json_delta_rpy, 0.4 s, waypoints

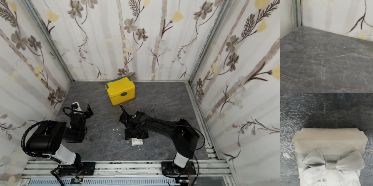R 164 -49 78, 0 1 -100, 10 -99 -1, 95. L 368 348 111, 95 28 -16, 30 -95 9, 95. Camera -130 -58 888, 64 -1 -77, -1 -100 1

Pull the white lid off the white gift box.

{"right": {"position": {"x": 6.1, "y": -1.3, "z": -46.5}, "rotation": {"roll": -0.6, "pitch": 0.3, "yaw": 0.5}}}
